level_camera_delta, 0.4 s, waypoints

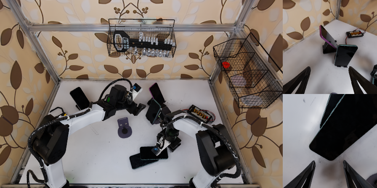R 131 851 335, -8 99 -12, -67 4 74, 64. L -19 721 534, 64 55 53, 64 -1 -76, 89. Camera 884, 0 78 63, 100 0 0

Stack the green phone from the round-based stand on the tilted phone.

R498511499500498503501 L500500500500500500499
